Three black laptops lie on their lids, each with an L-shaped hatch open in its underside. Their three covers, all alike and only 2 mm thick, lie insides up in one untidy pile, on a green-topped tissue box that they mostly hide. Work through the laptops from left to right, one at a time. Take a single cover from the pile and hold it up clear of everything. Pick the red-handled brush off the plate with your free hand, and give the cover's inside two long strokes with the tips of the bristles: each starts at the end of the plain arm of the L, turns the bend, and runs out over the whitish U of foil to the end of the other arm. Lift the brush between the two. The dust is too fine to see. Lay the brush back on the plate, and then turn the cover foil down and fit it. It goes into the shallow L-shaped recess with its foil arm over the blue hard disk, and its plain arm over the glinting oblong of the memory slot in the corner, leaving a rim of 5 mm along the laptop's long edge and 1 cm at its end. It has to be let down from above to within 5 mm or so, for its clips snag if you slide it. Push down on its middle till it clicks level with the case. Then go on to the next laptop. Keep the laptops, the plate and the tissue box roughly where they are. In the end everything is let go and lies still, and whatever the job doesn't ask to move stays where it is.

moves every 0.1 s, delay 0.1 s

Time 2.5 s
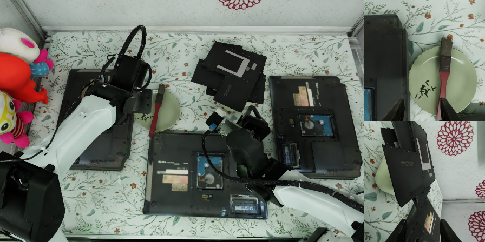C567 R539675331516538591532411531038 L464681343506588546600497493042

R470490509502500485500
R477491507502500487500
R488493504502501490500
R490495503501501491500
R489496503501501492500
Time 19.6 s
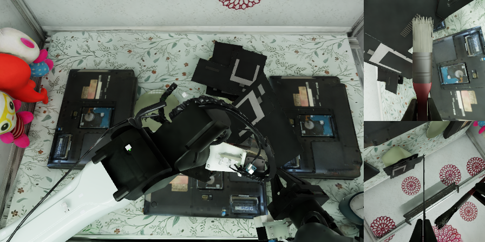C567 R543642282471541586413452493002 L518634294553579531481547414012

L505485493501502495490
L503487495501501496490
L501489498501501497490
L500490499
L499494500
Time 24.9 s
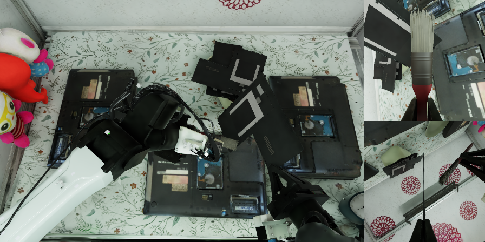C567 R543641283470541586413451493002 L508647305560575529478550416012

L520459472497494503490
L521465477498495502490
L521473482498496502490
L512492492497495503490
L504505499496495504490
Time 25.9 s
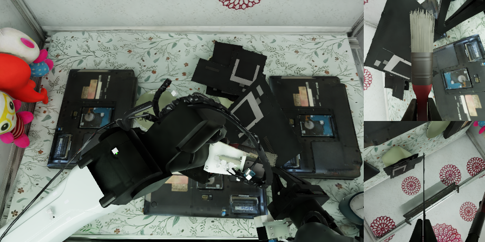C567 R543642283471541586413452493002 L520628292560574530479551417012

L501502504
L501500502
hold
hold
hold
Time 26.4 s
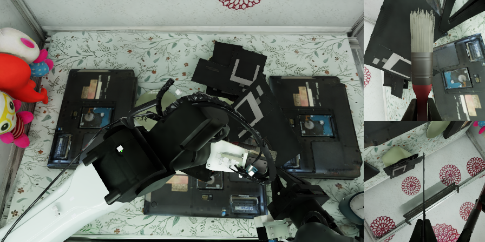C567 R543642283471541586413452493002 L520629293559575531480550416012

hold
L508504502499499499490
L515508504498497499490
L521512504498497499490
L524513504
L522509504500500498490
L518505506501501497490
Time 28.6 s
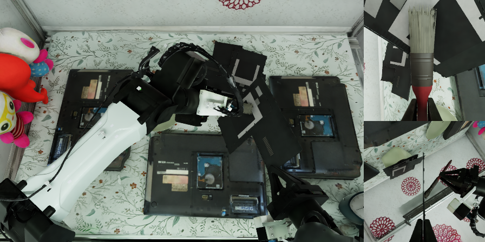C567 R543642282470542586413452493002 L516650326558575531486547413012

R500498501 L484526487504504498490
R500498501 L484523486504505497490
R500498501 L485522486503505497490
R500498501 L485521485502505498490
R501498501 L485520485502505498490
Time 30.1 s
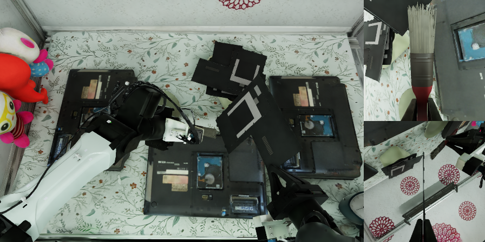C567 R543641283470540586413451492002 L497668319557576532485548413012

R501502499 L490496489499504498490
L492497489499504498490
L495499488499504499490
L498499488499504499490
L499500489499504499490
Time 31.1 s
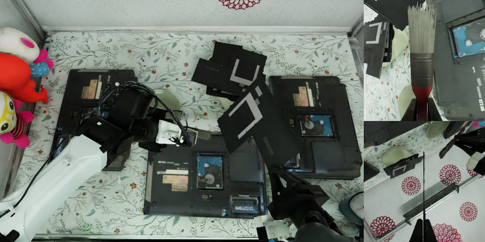C567 R543642283471541586413452493002 L494666316558575530483547414012

hold
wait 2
L492505504499497502490
L485509506498493504490
L475516510497488507490
L467521512496485510490
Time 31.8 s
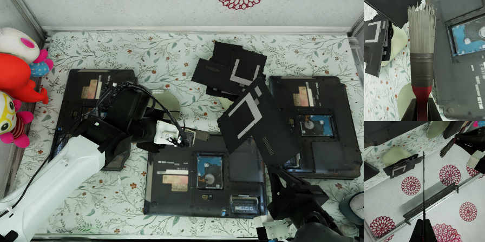C567 R543642282470541586413452493002 L493667317558576531484547413012

L462525514496482512490
L459526515495480512490
L462526513495481512490
L466525512495483511490
L476521508490475503490
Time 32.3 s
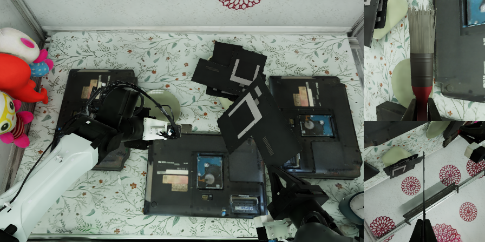C567 R543642282470541586413452493002 L480673322544582537495543410012

L484517504485467495490
L490512502479454486490
L493510502475444480490
L493510501472438476490
L494509502471435474490
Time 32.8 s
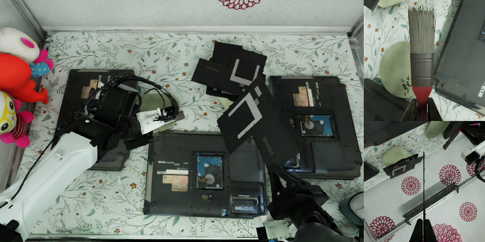C567 R543642282470541586413452493002 L476676323539584538538523411012

L495509502473438475490
L495509502474443477490
L496515514482455488490
L497522527488465498490
L499526539493472506490
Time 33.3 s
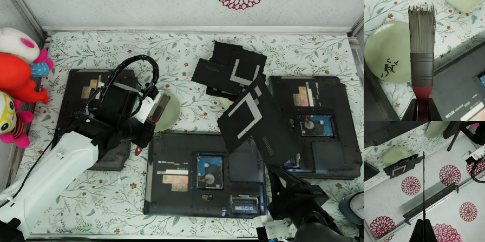C567 R543642282470541586413452493002 L474679323537585538585485450012

L500523546497475510490
L500518543500478511490
L499519538501481511490
L497520532500483511490
L496521527500485511490
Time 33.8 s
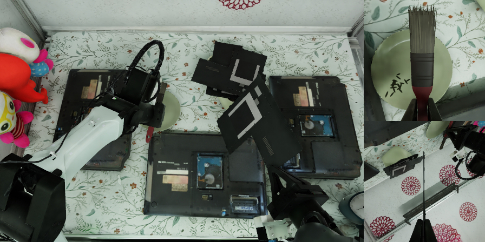C567 R543642282470541586413452493002 L476688338521589540596489473012

L495516520500488509490
L495515512500491508490
L496516509501493506490
L497519508501494506490
L497521509502495506490
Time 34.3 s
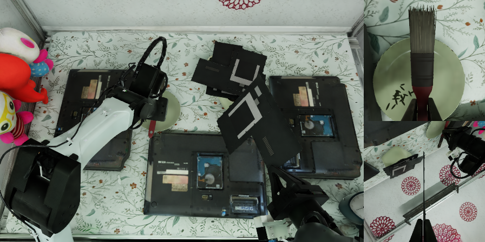C567 R543642282470541586413452493002 L475691342514590540598493481012

L497524509502495506490
L498523509502496505490
L498525509501496505490
L498527508501496505490
L497525505501496505490
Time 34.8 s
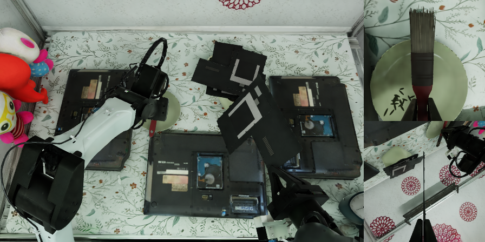C567 R543642282470541586413452493002 L475694343513590541598494482012

L496516504502496505490
L497510504502496504490
L497509505502497504490
L497509505502497504490
L497509505502497504490
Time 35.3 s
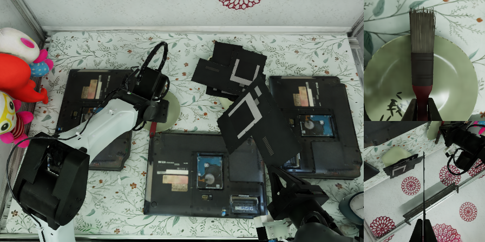C567 R543642282470541586413452493002 L475697343512591540598495483012

L497509505502497504490
L497509505502497504490
L497508504502497503490
L497506504501498502490
L498506503
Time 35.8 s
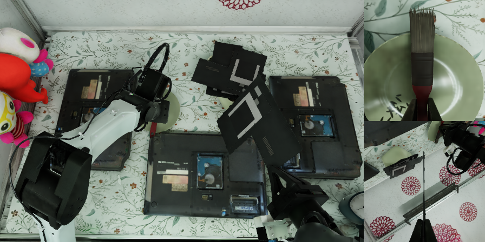C567 R543642282470541586413452493002 L475698343509591541599498484012

L500506502
L500506503
L500506503
L500506503
L500506502
L499506503
L499506502
L500506502
L500506502
L500506503500500500514
L499506502500500500508
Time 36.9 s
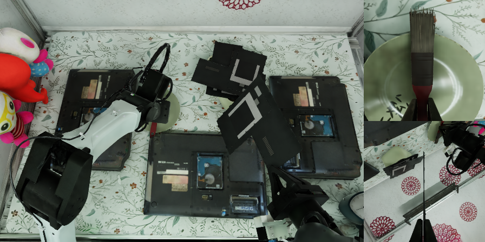C567 R543642282470541586413452493002 L475698343508591542599498485013

L499505502500500500506
L499498497
L499492497
L499492497
L499492497
L499492497500500500515
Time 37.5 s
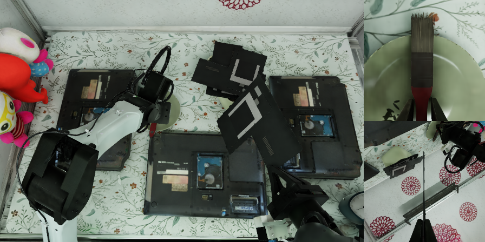C567 R543642282470541586413452493002 L475702344507590542599499485020

L499492498500500500515
L500492499500500499509
L500495500
L501498500
hold
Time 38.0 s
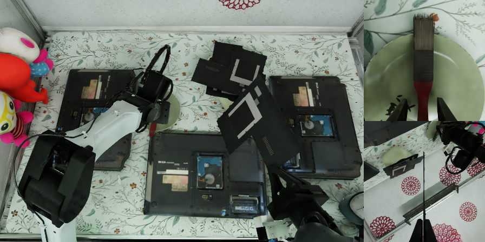C567 R543642282470541586413452493002 L475700344507591542599499485035

L500492498499500500500
L499483495498500500500
L500473496500500500500
L503465501502500498500
R489502506501501505499 L499462495502497495500
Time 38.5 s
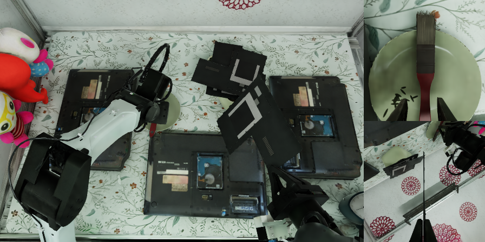C567 R543642282470541586413452493002 L474695342506591540599500485035

R478505512501501510499 L494462486500495492500
R479506511501501508499 L493475486498495493500
R475510513501500510499 L490478481497494492500
R470508513502499512499 L489482477495493491500
R466510516502500515499 L487480472494492489500
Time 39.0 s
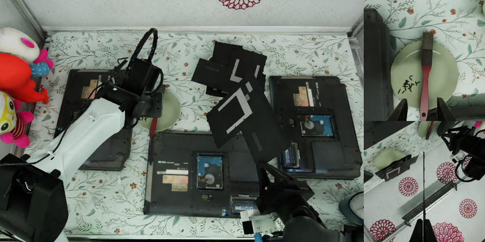C567 R536643286468537587417445493002 L472680339512589544599491491035

R462509517503500517499 L486472472495492488500
R461506518503500519499 L487469473496492487500
R461503518504500521499 L488471472495492487500
R473497513503499518499 L493486478494494491500
R473497513503499518499 L493487478493494491500
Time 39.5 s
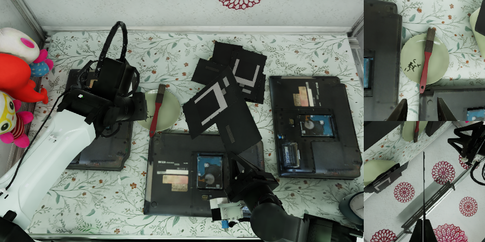C567 R522649292465531589424435493002 L465665330520587545597476502035

R473496514503500520499 L492486476493494491500
R467502517503500520499 L489478473493493489500
R476503513502500516499 L492482479496495491500
R477500513503500518499 L493481479495494491500
R475494514504500521499 L493481479494494490500
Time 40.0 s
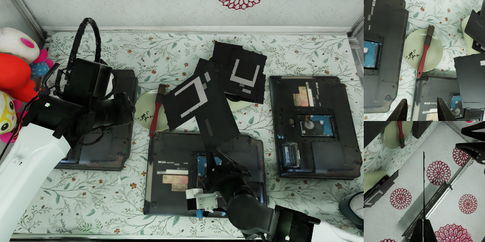C567 R511652297462523590434425492002 L461656322527585545593465511035

R470499517504500521499 L490476476494493488500
R480500513502500517499 L494479483496495490500
R480495512503500518499 L499471487497494489500
R478491513504500520499 L503467489497494488500
R480493512503500517499 L503472492496494489500
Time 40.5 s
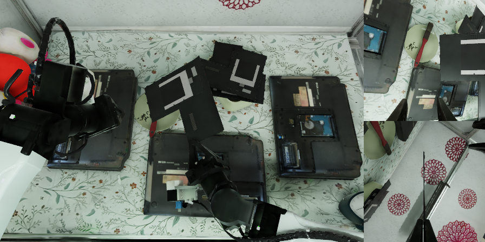C567 R501654302461515591446416490002 L457646315532584544587455521035

R488490509498500524499 L513473501497494489500
R496482506493501532499 L523476511496494489500
R499482504490501536499 L529479518496495490500
R499488503486501540499 L534484523495495491500
R500491503484501541499 L533488522495496492500
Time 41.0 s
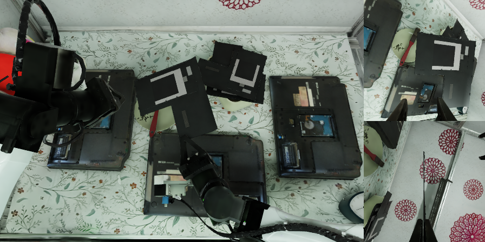C567 R496654304460510591469405497002 L461634317539579548578445528035

R500493503484501541499 L531489521495496493500
R500494503485501537499 L526492518496496494500
R500494503489500527499 L518498512496497496500
R500495503490500526499 L516501510496498497500
R500495503490500525499 L515501511496498497500
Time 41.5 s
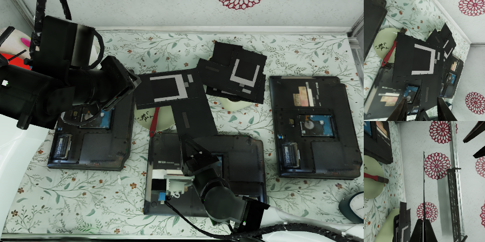C567 R495653303458510590506401514002 L469628323542577548572439533035

R500495503490500525499 L517500512497499497500
R500495503491500523499 L516501511498500498500
R500495503492500521499 L515502510498500498500
R500495503492500520499 L514502510
R500495503493500519499 L514503510498500499500
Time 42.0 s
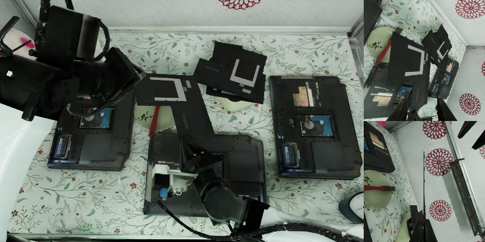C567 R495652303458510590528407524002 L472625326544576549569437536035

R500495503493500519499 L514504510
R500495503495500515499 L513505508497500499500
R500495503490500524499 L510506507
R500495503485501535499 L508508506
R500495503487500530499 L508508505
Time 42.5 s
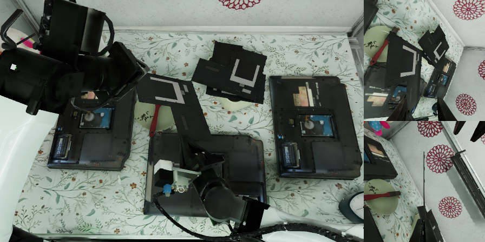C567 R495652303457510590546417532002 L474624327544575549567436537035

R500495503492500522499 L508508506
R500495503496500513499 L508508506
R500495503498499508499 L507507505
R500495503499499506499 L505504503
R500495503499499505499 L503499502
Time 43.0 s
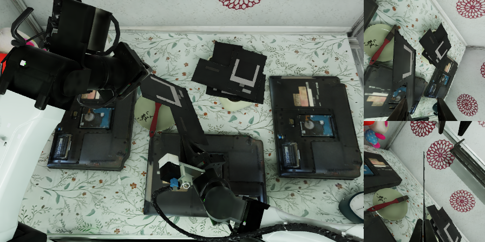C567 R495651303456510589561430538002 L476626328544577546568438539035

R500495502500499504499 L501497501
R499496501500499503499 L501497501
R499496500
R499498500
hold
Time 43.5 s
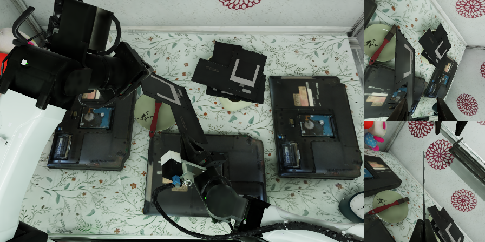C567 R495651304456509589563433538002 L476626328544577547568437538035

hold
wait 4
L496505502503501499500
L493509505506501497500
L485521503505500497500
L478520501506499496500
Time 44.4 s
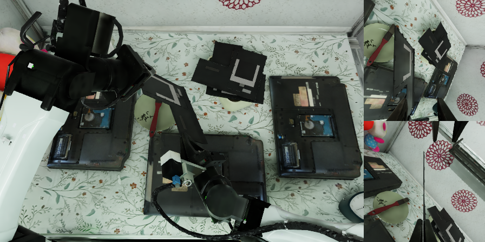C567 R495650304456509589563433538002 L476630329545576546567437538035

L481508502507499497500
L489506504507500498500
L496507506506501499500
L496510504504501500500
L498510504503500500494
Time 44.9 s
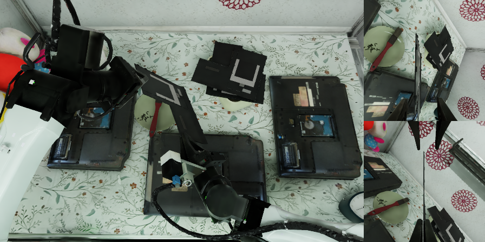C567 R495650304456509589563433538002 L472638330547574549565434538035

L499507505503500500494
L500507505
L500508504
L500510504
L500514503499500502500
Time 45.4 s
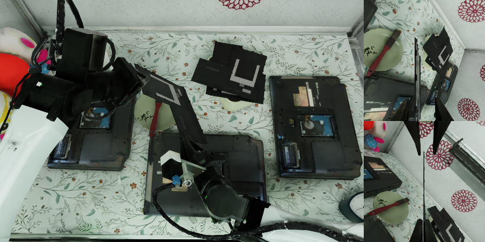C567 R495650304456509589563433538002 L473640332547572551564432536030

L500515502
L501517502497500502500
L500516501497500502500
L499513500498499502484
L498510499498499502484
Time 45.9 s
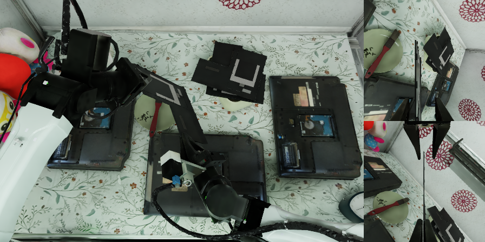C567 R495650304456509589563433538002 L474642333548572550564432536026

L497509498499499502491
L497508498
L497508498
L497506498
L498502499500499501486
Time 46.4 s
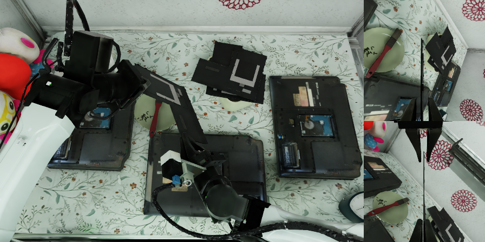C567 R495650304456509589563433538002 L474644333547573549565433537014

L498500500500499501486
L498498500
L499498500
L499498500
L499498500
L499498500
L499498500
L499498500
L499498500
L499498500
L499498500
L499498500
L499498500
L500498500
L500498500
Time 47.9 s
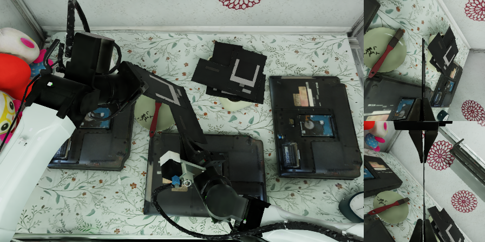C567 R495651304455509589563432539002 L474645333546574549566434537002

L500498501
L500498501
L500498501
L500498501
L500498501
R501499500500501500514 L500498501
R501499500500500500513
R501500500500500500510 L501498500
L502498500
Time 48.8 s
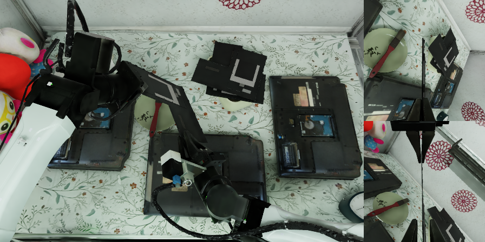C567 R495650304456508589564434538014 L473645333545574550565435539002

R500503499 L502499499
R500504499 L502499500
R500503500500500498516 L502499499
R500504500500500498516 L502499500
R500504500500500498509
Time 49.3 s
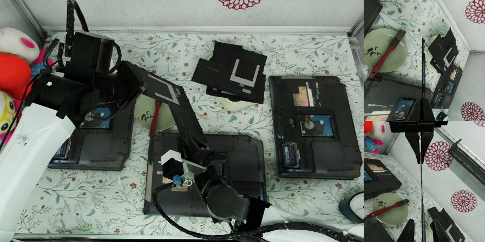C567 R495649304455508589565434538025 L473645333545574550565435539002

R500503500
R500503500
R500504500
R505503490
R510503479
R516502472
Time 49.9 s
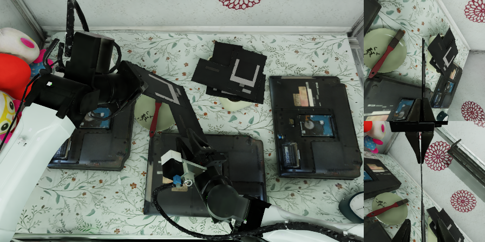C567 R495649303456508589564433538030 L473645333545574550565434538002

R517502467
R513503480 L496501499500502504498
R509507491499502497500 L493502499500503510498
R506509499498502497500 L488504498499504517498
R504509499498501497500 L483510498497504523498
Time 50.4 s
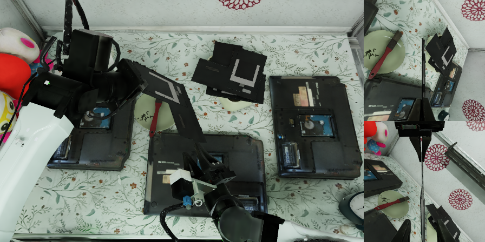C567 R499647295455506589565434537030 L473641333545573551568435534002

R503508499 L479520497494504527498
R503506498 L476527495492504530498
R502505498 L474528493492503532498
R501504499 L473525493493503532498
R500502499 L472522493493504533498
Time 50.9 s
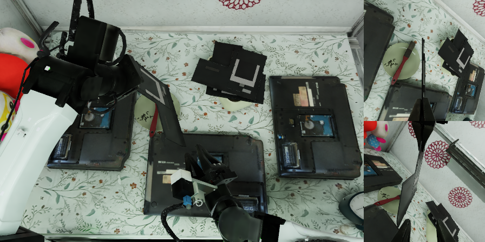C567 R500649295456509589563432538030 L469640334528582550585454528002

L471521494493504533498
L470521494493503533498
L470521493493503534498
L469519494493503534498
L469517495494504534498
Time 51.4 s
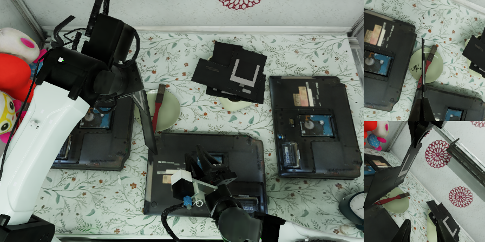C567 R500650295456509589564433538030 L462642333504588547596484522002

L468516495494504534498
L468515495495503535498
L469514495495503535498
L469513496495503535498
L468513496495503536498
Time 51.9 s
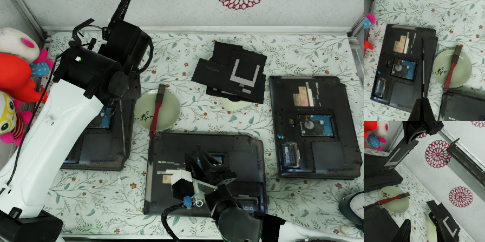C567 R500650295456509589563433538030 L456642333480586548598515515002

L467514495494503536498
L468517494493503537498
L468517495493503537498
L469524496494504537498
L470529497495504537498
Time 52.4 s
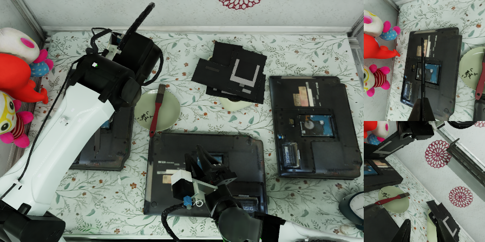C567 R500650295456509589563433538030 L449644332457576548589545509002

L471534498497504536498
L473530499499505535498
L474528501501505534498
L475523501503505533498
L480512502504503526498
